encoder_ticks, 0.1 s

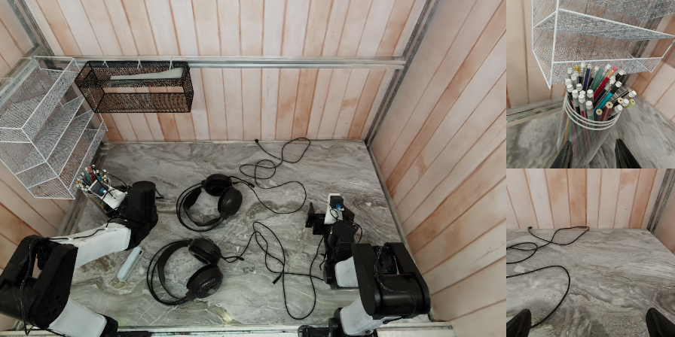R joints 1 89 10 68 3 0, 361 -312 107, 98 -5 -20, -5 -100 1, 94. L joints -17 90 40 21 -68 -43, 377 356 165, 58 80 -18, 81 -53 25, 37. Camera -115 -65 889, 63 -2 -78, -2 -100 1
2055,3064,2167,2822,2088,2043,94,1854,3077,2506,2286,1273,1564,37

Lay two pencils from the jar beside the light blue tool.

2055,3064,2167,2822,2088,2043,94,1867,3090,2521,2318,1251,1581,36
